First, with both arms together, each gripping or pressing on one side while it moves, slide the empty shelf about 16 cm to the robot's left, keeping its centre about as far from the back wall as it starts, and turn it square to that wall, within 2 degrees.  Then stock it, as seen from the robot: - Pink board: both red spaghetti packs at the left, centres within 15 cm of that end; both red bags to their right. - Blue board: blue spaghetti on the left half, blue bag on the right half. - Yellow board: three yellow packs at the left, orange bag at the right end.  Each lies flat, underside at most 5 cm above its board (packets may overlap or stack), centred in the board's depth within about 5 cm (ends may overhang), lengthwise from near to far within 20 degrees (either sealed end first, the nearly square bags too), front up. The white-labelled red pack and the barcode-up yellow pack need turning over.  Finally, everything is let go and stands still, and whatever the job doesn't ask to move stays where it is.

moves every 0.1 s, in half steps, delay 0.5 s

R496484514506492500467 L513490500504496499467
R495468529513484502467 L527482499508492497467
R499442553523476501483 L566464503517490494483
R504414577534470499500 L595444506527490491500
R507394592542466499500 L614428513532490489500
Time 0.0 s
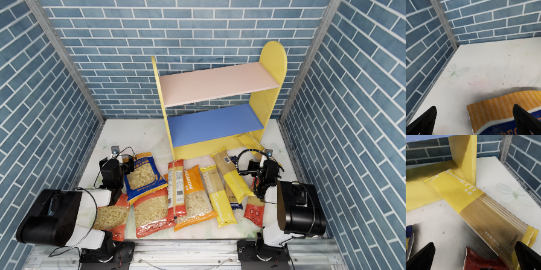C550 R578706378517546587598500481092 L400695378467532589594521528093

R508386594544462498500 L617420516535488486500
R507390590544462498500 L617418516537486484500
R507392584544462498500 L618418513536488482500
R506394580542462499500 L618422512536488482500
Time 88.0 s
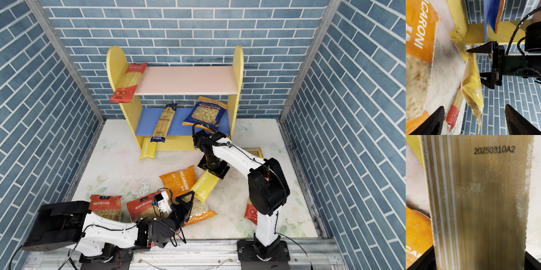C550 R517697358508600506584497446079 L494687325554520582511402517074

R499490503
R499492503
R501496502
R500498500
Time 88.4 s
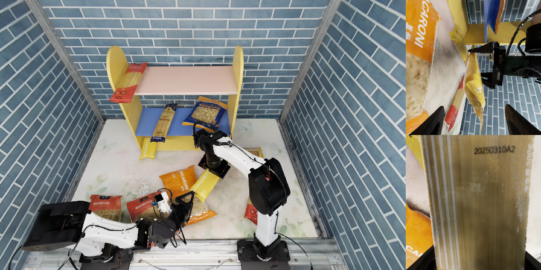C550 R517696358508600506584496446079 L494687325553520582511402517074

R500500500
hold
hold
hold
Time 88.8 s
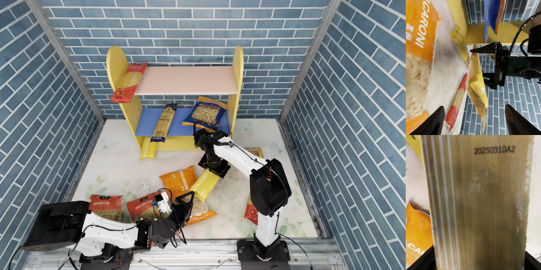C550 R517695358507600507584498445079 L494687325553520582511402517074

L512494511501504496500
L525490519500506494500
L544494544500508494500
L557498565502508493500
L559508577503506497500
L556514574502506499500
L544512555502506499500
L530510539502506499500
L514508516502504499460
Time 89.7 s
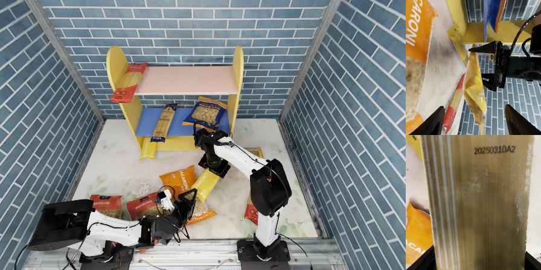C550 R517695358507599507584498445079 L497687329554520582509402518074

L504506507502504499460
L501500502502502499460
L498506501501502502465
L497508499501504504470
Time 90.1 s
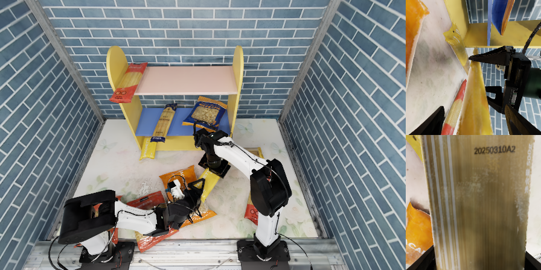C550 R517695358507599507584498445079 L504690341552522582511402519074

R501506497 L497510497503506508472
R501508497 L497510497503506508473
R501506497 L496510495503506508473
R503504497495500497515 L494510496503506508490
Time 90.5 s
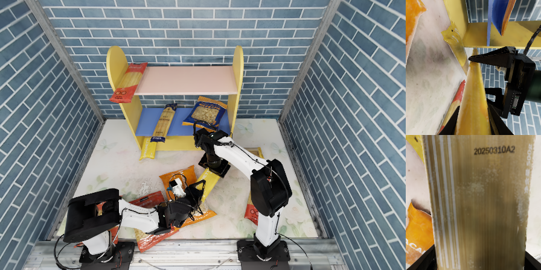C550 R517694358507599508584499446078 L505690342552520583508402519030

R503502497497502497515 L495510497503506508490
R505480496500500494513 L495510497503504509490
R508458497503500491500 L496498499
R511436503507490489500 L504466505508500487490
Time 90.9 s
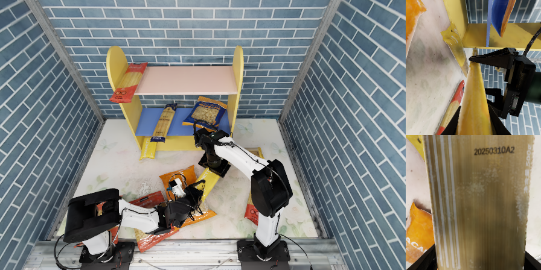C550 R517694358506599509584499446078 L505690342552520583507402519028

R516424505509480489500 L509444510509498476490
R530452515509456489500 L503442514510494472490
R547484527508434491500 L491444518510490472490
R561516537506416492500 L466446526510482473490
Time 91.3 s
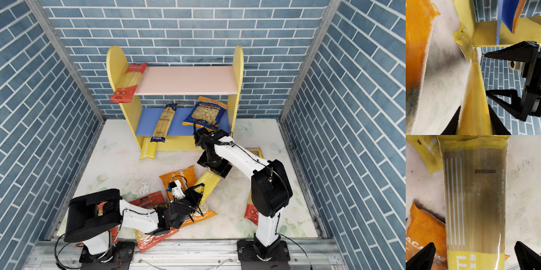C550 R517692359507599509584499445092 L503697340552529581520404522028

R571532550506408494500 L444448535511476475490
R563534555508402497500 L423444542511468475490
R551530557509396503500 L413434550514462472490
R540526556513392506500 L413426550515460468490
